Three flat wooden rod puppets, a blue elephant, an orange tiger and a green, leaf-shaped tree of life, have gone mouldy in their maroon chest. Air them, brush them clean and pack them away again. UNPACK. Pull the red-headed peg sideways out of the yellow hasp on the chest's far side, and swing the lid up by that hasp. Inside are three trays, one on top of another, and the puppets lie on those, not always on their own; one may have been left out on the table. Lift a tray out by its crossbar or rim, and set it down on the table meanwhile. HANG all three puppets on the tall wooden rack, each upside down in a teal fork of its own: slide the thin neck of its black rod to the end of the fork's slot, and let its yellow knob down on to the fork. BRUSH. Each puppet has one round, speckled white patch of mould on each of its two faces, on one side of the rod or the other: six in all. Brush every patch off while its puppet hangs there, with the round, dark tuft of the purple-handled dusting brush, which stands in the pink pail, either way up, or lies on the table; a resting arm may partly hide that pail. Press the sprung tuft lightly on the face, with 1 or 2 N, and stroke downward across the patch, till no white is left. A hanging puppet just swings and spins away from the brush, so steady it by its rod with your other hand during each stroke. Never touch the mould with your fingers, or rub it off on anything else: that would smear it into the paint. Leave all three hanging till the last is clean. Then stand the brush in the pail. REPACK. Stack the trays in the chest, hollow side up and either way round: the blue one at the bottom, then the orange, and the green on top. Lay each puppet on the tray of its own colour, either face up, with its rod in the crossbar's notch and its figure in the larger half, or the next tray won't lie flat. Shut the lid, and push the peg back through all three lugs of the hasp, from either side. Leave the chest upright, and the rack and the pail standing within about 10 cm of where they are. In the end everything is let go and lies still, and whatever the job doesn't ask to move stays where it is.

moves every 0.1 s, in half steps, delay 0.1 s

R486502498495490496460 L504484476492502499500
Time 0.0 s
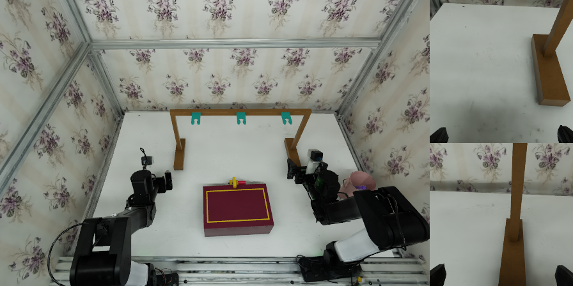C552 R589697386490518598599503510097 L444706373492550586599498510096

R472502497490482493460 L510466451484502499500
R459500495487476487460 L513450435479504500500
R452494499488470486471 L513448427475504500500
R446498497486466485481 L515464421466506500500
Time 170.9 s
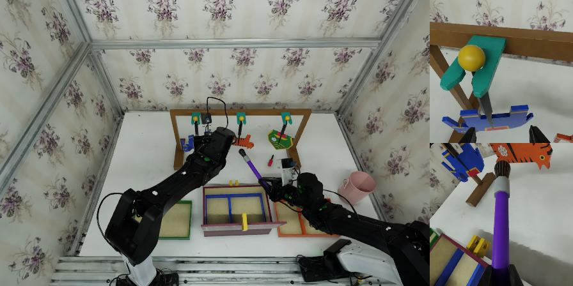C552 R547694360432535564571550549015 L493670392475540588597503526046

R530480510546480481490 L550484489522516497500
R530482512538486485490 L544486495522514497500
R532486510541486484490 L563476495525522495500
R535486509544484481490 L577468497530528493500
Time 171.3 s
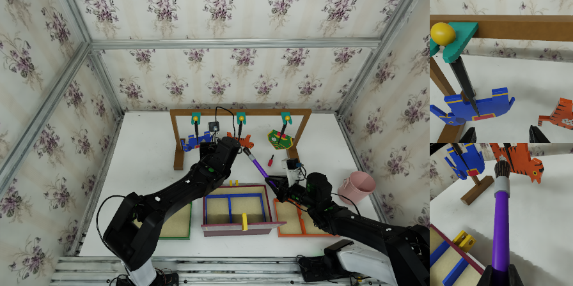C552 R553694362430530565571536560015 L500672389482536591598504518046

R532488510537488484490 L561470499525522493500
R532488510540486481490 L570476497527526494500
R537486510543484478490 L578478498529530495500
R532492510535488482490 L563486499523524495500
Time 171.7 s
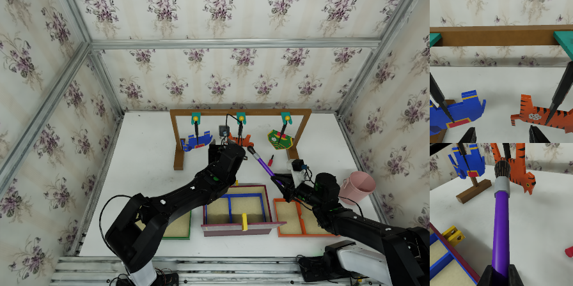C552 R559693364430524567571519568015 L510670387494527596600501505046

R535492509538488481490 L573494494523528495500
R537490510541486477490 L580494492527532496500
R551488518546488475490 L561494494523524495500
R551484525549488472490 L540492498516516495500
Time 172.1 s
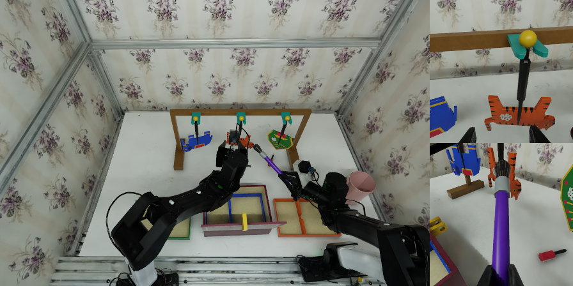C552 R567692367430520569570501571015 L520671386508519598600502491046

R544484527550486470490 L518484504513508494500
R536480531547486471490 L509480505511504493500
R528472532544486474490 L504488506506502496500
R521472532538488479490 L503494505
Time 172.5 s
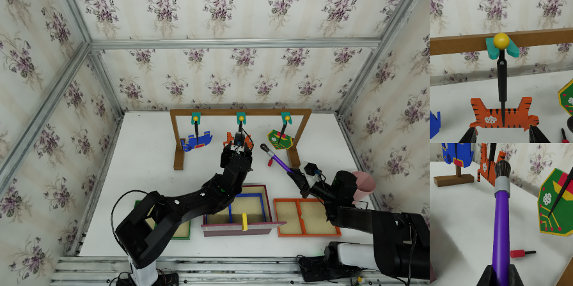C552 R575693371430516570567480571015 L524670385514514598599501486046

R519478527531490483490 L501498504
R515486524523492486490 L501500504
R514488521521494488490 L499502504
R514490521518496489490 L499504504
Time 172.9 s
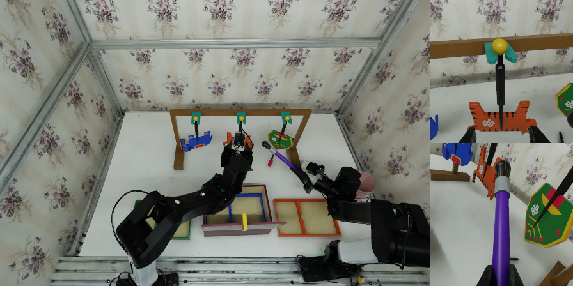C552 R577691374429513569562465570015 L525669385515513598599500485046

R516490522516498490490
R517492525516498490490
R516492522513498492490
R512494516508498494490
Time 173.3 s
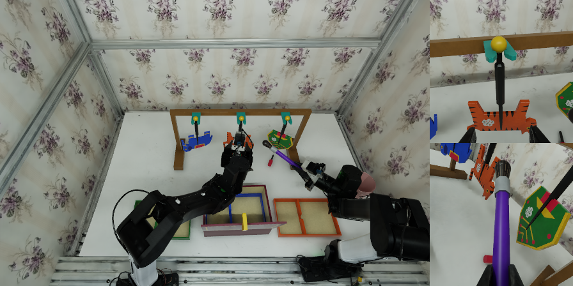C552 R579690376429512569560458568015 L525670385515513598599500485046

R507494511505498497490
R506496508
R508496509
R508496509
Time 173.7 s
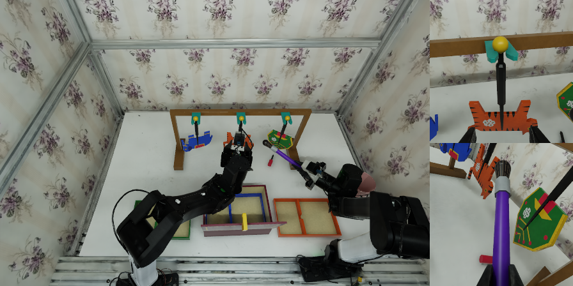C552 R579690377429511569559456568015 L525670385514513598599500486046

R506498508
R503500503
hold
hold
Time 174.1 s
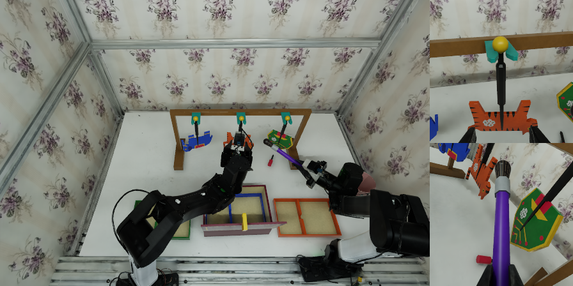C552 R580689378428511569558455568015 L525670385514513598599500486046

hold
hold
L503500518487500502500
L504502533476500503500
L506504546465500505500
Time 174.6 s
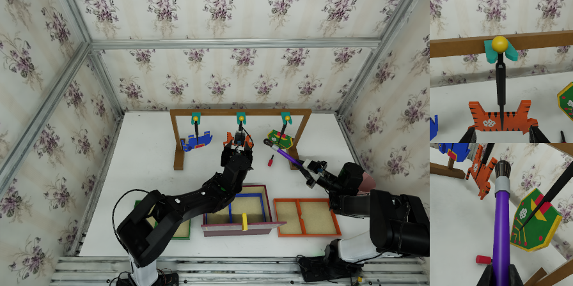C552 R580689378428511569558455568015 L525669387514515598599501486046

L506518548456500507500
L504536527462502509500
L505548518466502508500
L502552513472502510500
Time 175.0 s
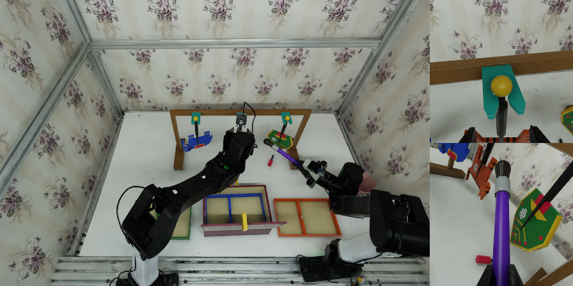C552 R580689378428511569558455568015 L526665396514527595599499486046

L506536521477502505500
L503520518484500503500
L501510515489500501500
L503508511492500499500
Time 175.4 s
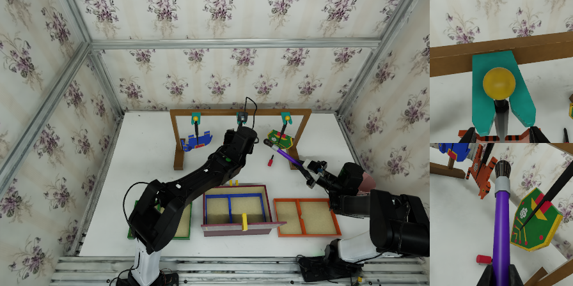C552 R580689378428511569558455568015 L527670399513537592599501486046

L504508514
L504508514
L503506516
L503504511
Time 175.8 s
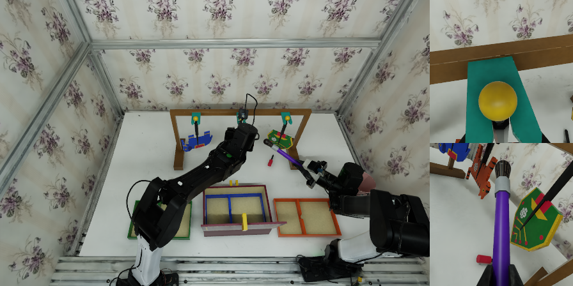C552 R580689378428511569558455568015 L527671402513539591599501485046

L501502504
hold
hold
hold
L500500500501500498460
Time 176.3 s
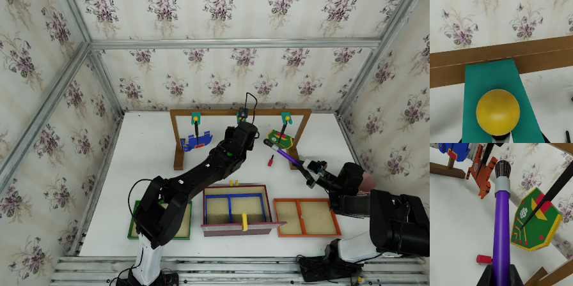C552 R580689378428511569558455568015 L527671403513540591599501485046

L502498501501500498460
L500498500501500498476
L504498499500502500489
L504498499500500500489
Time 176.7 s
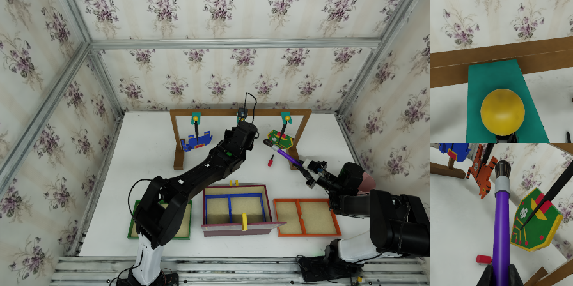C552 R580689378428511569558455568015 L527671403513540591599501486012

L503498499500500500489
L504498499500516500490
L505498497500532500490
L505498497500544500490
L504502495502554501490
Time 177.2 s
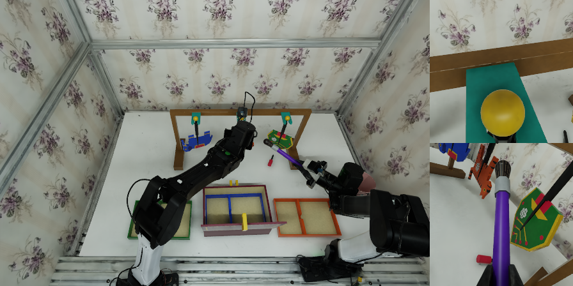C552 R580689378428511569558455568015 L527671403519540590598499480012

L502502492501556503490
L503504490501556504490
L504506489501556504490
L504506489501556504490
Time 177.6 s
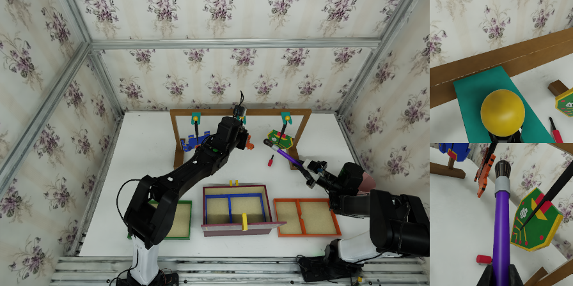C552 R580689378428511569558455568015 L528670404542540582589497455012

L502506488501556504490
L502506488501556503490
L504506489501556503490
L507506490503556503490
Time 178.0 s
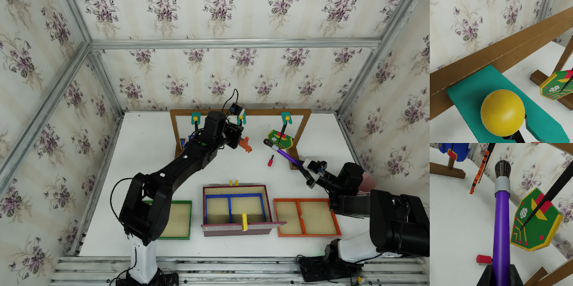C552 R580689378428511569558455568015 L528670403562540568575497434012

L507506492503556503490
L506506489503556503490
L505506491501540503490
L503506490501524503490
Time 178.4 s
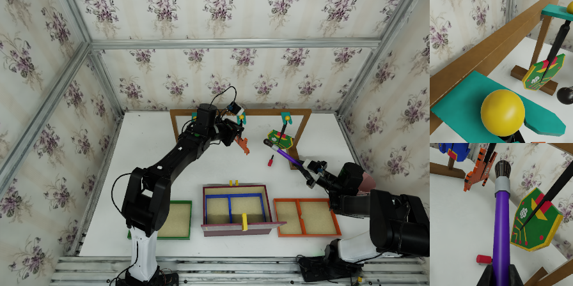C552 R580689378428511569558455568015 L528670403578539549555496416012

L501506492501512503490
L500506494501506503490
L501504496
hold
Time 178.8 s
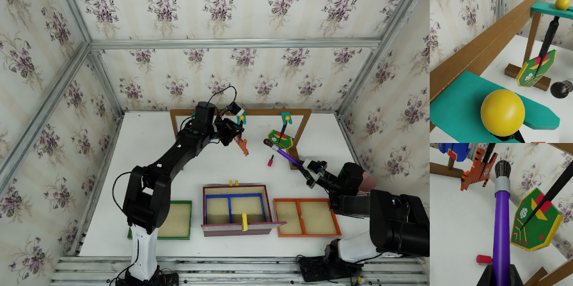C552 R580689378428511569558455568015 L529671402580540545550497413012

hold
hold
hold
hold
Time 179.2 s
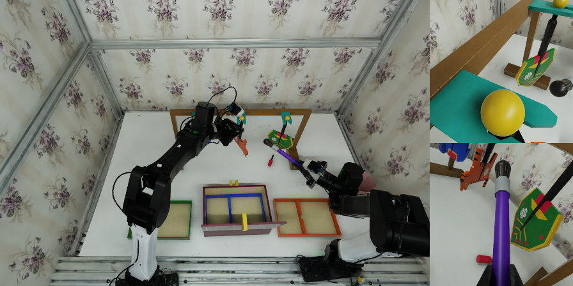C552 R580689378428511569558455568015 L529671402580540544549498413012

R474506517497500495490
R450514532494498487490
R450516532492498487490
R447528535486500485490
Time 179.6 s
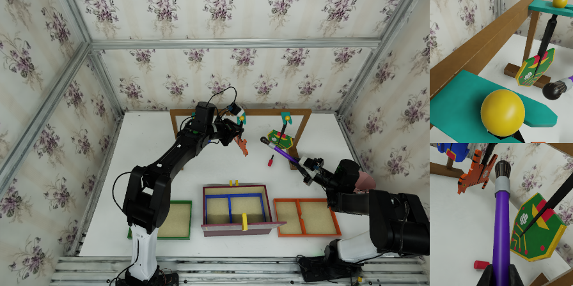C552 R576688381428512568556453568015 L529671402580540544549498413012

R446540537482504484490
R450540532484502484490
R453538529484502484490
R464536526486504485490
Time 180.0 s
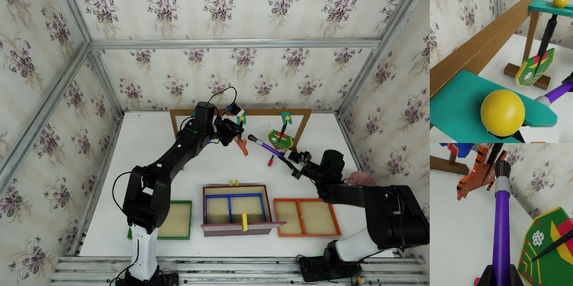C552 R567690386428520567552453571015 L529671402580540544549498413012

R463532524487502487490
R467530517489502488490
R473526512492502491490
R474520510494500494490
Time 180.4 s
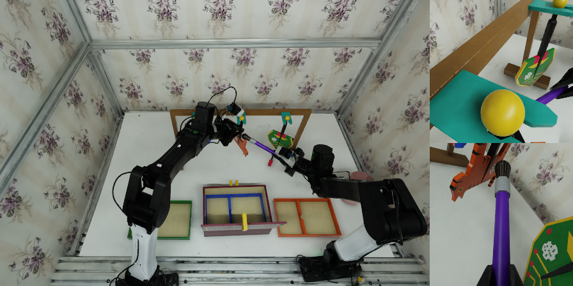C552 R562692390430527566551453572015 L529671402580540544549498413012

R474516508496500494490
R479512506
R480510504
R480510504
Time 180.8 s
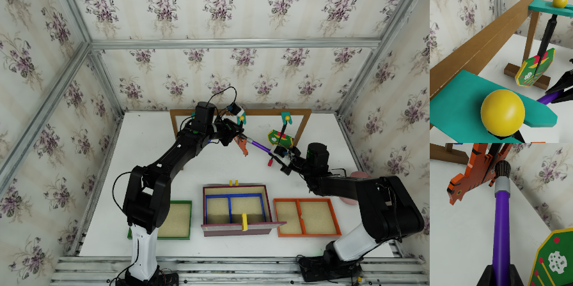C552 R559693392432529567550453572015 L529671402580540544549498413012

R477510505
R478510503
R481512500
R484512497
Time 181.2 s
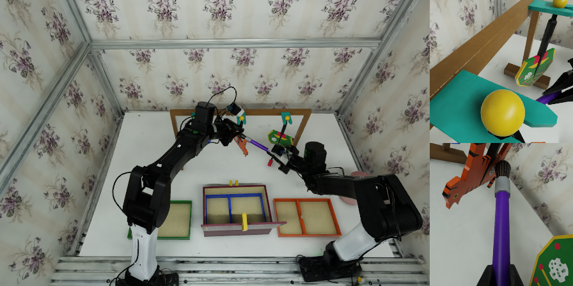C552 R558692393433530568551452572015 L529671402580540544549498413012

R484512497496496501490
R485510495497494501490
R485510495497494501490
R487508496
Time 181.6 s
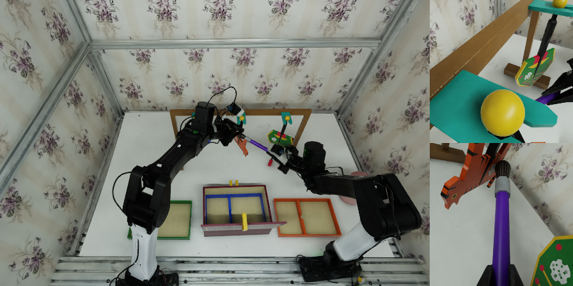C552 R558693393433530568551453572015 L529671402580540544549498413012

R487504494
R489500494
R489498494
R489498494
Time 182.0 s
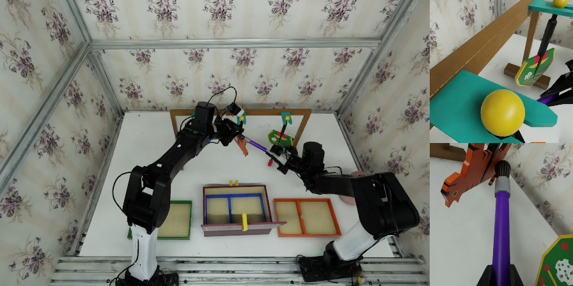C552 R557694393433531567551454572015 L528671402580540544549498413012

R492498493
R492498493
R492498493
R492498493
R492498493
R494498494
R494498494
R494498494
R494498494
R494498494
R493498496
R495498496
R495498496
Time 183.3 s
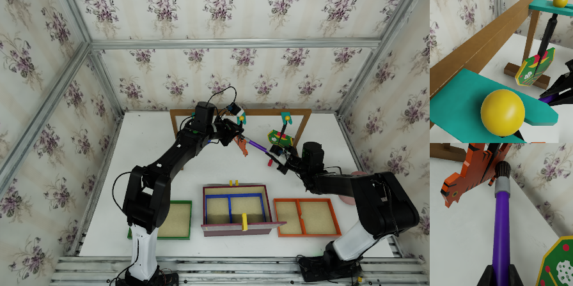C552 R557694393433531567551453572014 L528671402580540544549497413012

R495498496
R495498496
R497502495
R500508494
R502514494
R502522492
R504528493
R504536493
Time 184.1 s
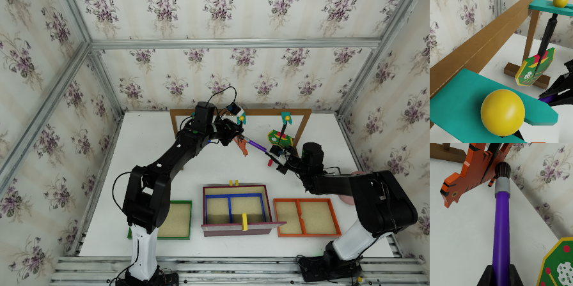C552 R557694394432529567551452572014 L528671402580540544549497413012

R507544492
R509552490492498499490
R522554484490500499490
R535556478486500498490
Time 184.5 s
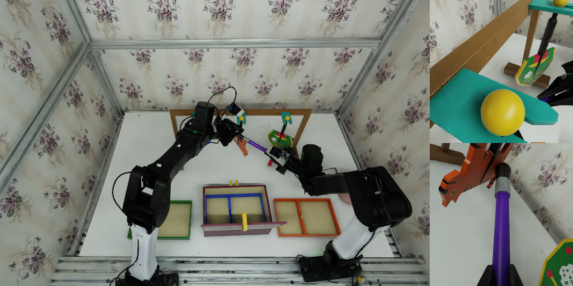C552 R556695394431525568551450570014 L528671402580540544549498413012

R551540466487500500490
R563520460489502501490 L499498504
R574494459496504505490 L499498504
R579466464502508507490 L499498504
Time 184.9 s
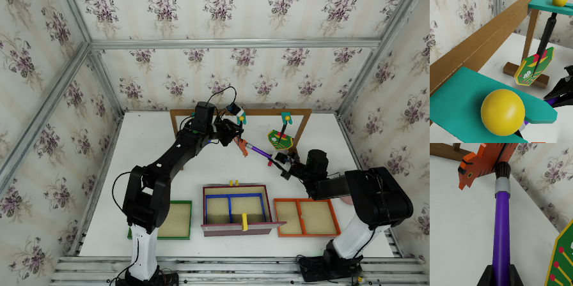C552 R561699389427525564549453574014 L528671401581541543548497413012

R583464472505512510490 L499498504
R586476481503518509490 L499498504
R582490487501520509490 L499498504
R570496504501524504490
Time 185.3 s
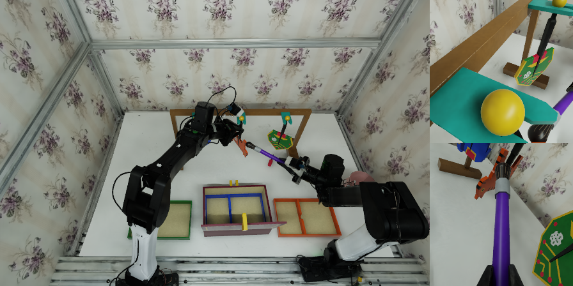C552 R567692381421517560547453575015 L528671402581540543548497413012

R570494512501528504490
R570494516499530504490
R576498518497534503490
R573500521497534503490
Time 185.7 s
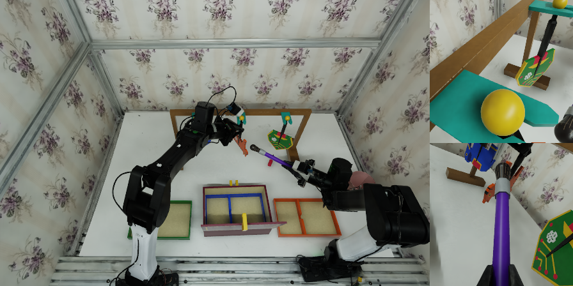C552 R570690377419511557546452575015 L528671402581540544549497413012

R569502522495534503490
R569504522495536503490
R568506524492536504490
R568506524492536504490
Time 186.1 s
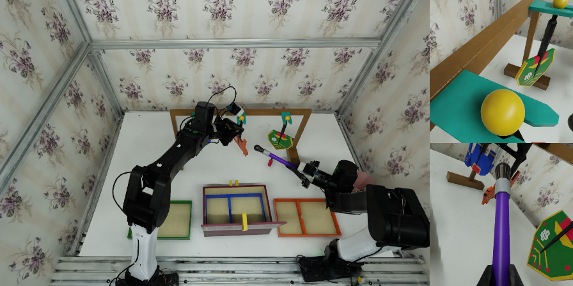C552 R573689375418509557546452574015 L528671402581540544549497413012

R565506527493536502490
R560508530491538501490
R557510533491538501490
R556512535489538501490
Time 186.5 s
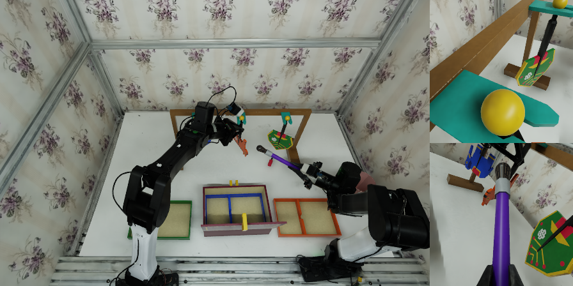C552 R574688374418506556547451574015 L528671402581540544549498413012

R556512535489538501490
R556514535489538501490
R550514533490536499490
R538512531492530498490
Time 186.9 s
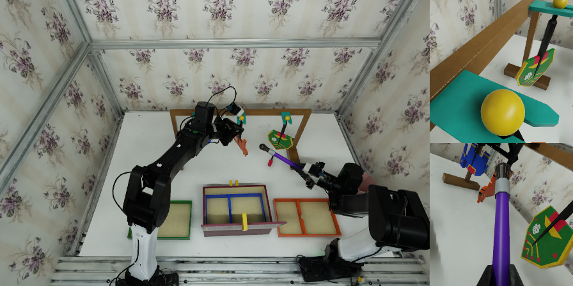C552 R577688375420506560550453572015 L528671402581540544549498413012

R529510526494526498490
R522510522494520498490
R517508518497516497490
R513506513499510497490
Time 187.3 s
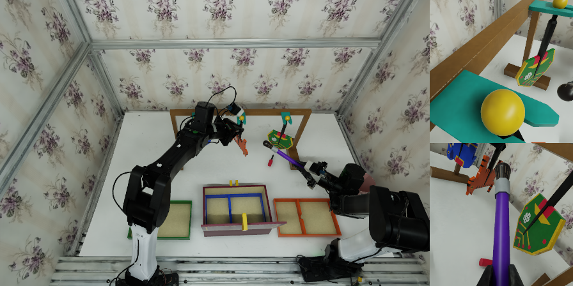C552 R580689377425508565556455570015 L528671402581540544549498413012

R508502509501506498490
R503498505
hold
hold
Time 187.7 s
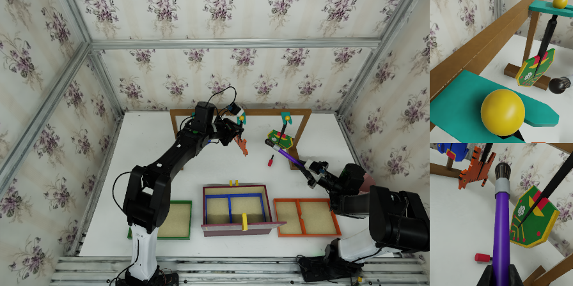C552 R582690378428509569559455567015 L528671402581540544549498413012

hold
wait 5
R511488480493508510490 L500500500500484500490
R526478460484516522490 L500500500500470500490
R535472444477524532490 L495500503498454499490
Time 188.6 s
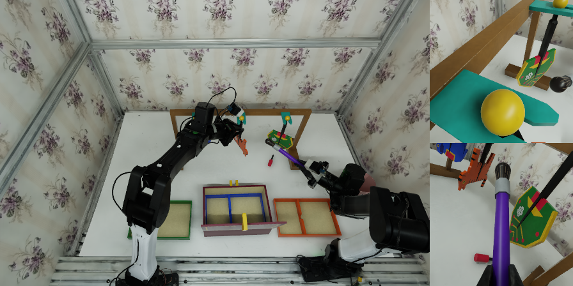C552 R582688377429508570560456566015 L528671402579539546551499414012

R537478443468528540490 L494498504496448499490
R532488454461528544490 L494498504496446499490
R530498466457530547490 L494498504497446497490
R529508482452530550490 L494498504497444497490
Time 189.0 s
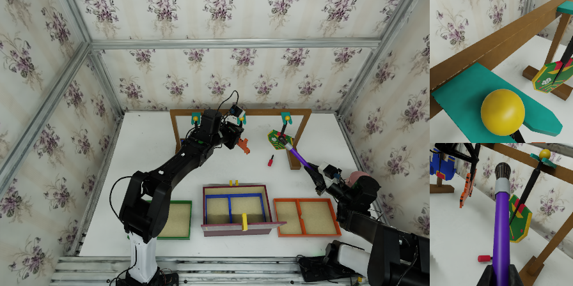C552 R587680368437502578574469560015 L528671402565540565570501429012

R528518492450532551490 L494498504497444497490
R527524502448536550490 L492498504497444497490
R528524505451538547490 L494500504497444497490
R526526511452540545490 L492500504499444497490
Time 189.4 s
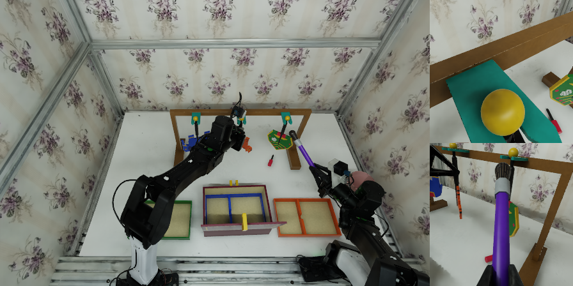C552 R590678366448504585585494552015 L527671403545540580587501450012

R525526512454542544490 L492500504499444497490
R525526512455542540490 L494500504499444497490
R529526509458544539490 L493502508499442497490
R527534502459544537490 L495502509499442497490
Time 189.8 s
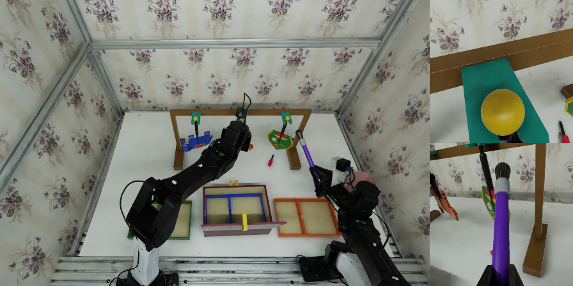C552 R591681366461514591591520536015 L527671402523539589597501475012

R523544495459542537490 L493504508499442497490
R516554484457540535490 L492504506499458497490
R509560478457538535490 L489504503499474497490
R496570467454534533490 L489504503499486497490
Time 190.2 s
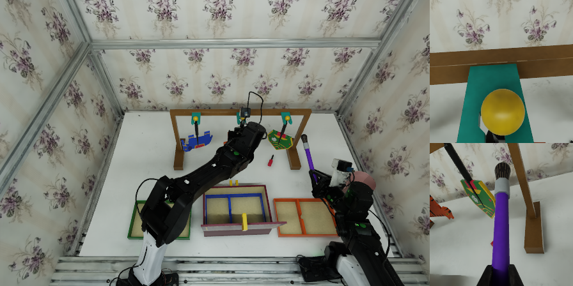C552 R591686364473525593591539516015 L527670403501539592600501498012

R488578460451532535490 L494504504499492497490
R474576456451526535490 L501500504
R465572453454522533490 L501500504
R474558462462520526490 L499500504
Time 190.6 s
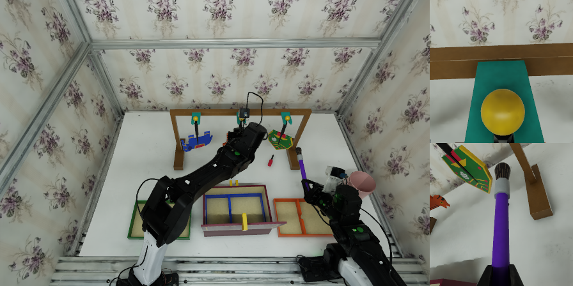C552 R585694358474541587583555499015 L527671402499540592600501501012

R466532468471516524490 L499500504
R458510474477512524490
R441492475481506525490
R460482487489508520490
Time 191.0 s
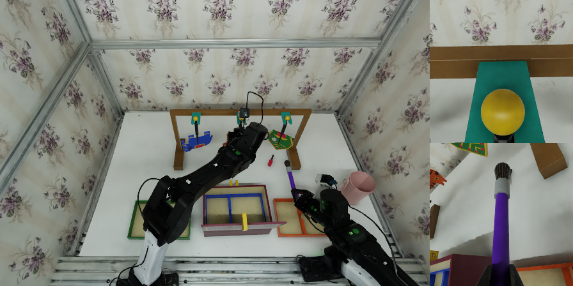C552 R575700351467551579576564490015 L527671403497540592600500503012

R463464498495510522490
R460452502499508523490
R447440502501504523490
R455444504504504520490
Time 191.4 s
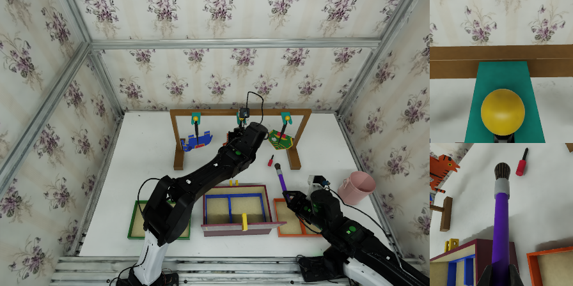C552 R566697348460552576570570489015 L527671403497540592600500503012

R464446507507506519490
R469448511508508520490
R469446511509506518490
R472446514509506518490
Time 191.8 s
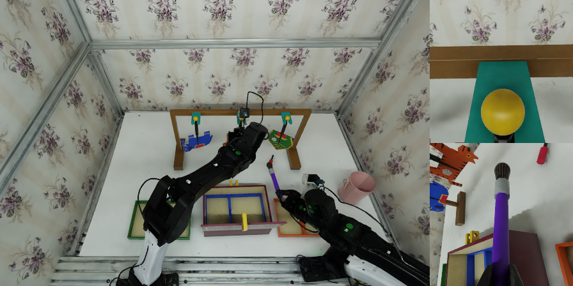C552 R559692346455550574566575489015 L527671403497540592600500503012

R479450514510506516490
R481456513510506514490
R484458512509504511490
R484458512509504511490
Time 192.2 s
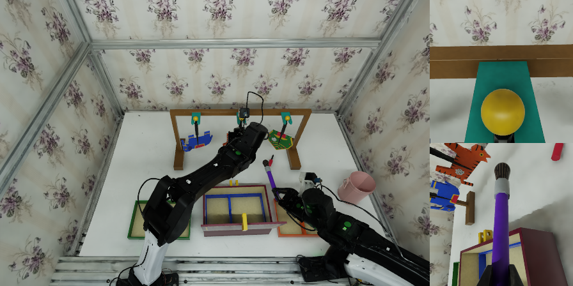C552 R556689347452547574562578490015 L527671403497540592600500503012

R484458512509504511490
R482460509509504511490
R488464511509504511490
R492466512510506509490
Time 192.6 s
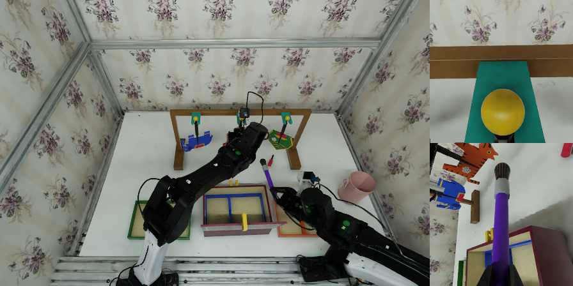C552 R553687346450546574560579491015 L527671403497540592600500503012

R496468511508506509490
R498472512508506507490
R498472512508506507490
R499472510508506507490
